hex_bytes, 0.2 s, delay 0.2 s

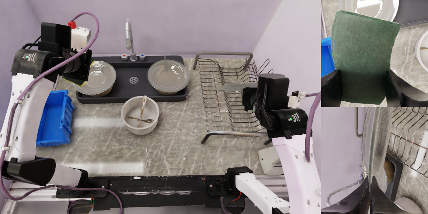R 318 542 396, 33 56 76, 10 78 -62, 4. L -276 513 453, -6 70 71, 97 22 -13, 53. Camera 860, 2 86 52, 100 -2 0

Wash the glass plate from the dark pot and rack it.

9167F686166F7857E8FFF8047FC7FD800800800A33
